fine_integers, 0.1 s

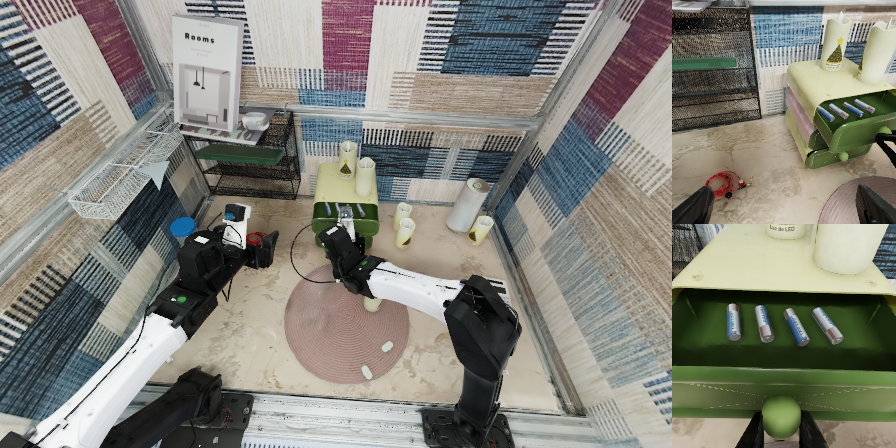R 424 5 190, 93 2 -37, 3 -100 2, 23. L 329 216 291, 94 -26 -22, -26 -96 0, 86. Camera -99 6 817, 66 3 -75, 7 -100 1
42359,458,19024,-25950,-623,-17692,2310,32868,21561,29125,23144,-3100,18424,8588

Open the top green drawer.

37737,-106,19514,-25962,-114,-17891,1838,32874,21552,29134,23153,-3110,18416,8636
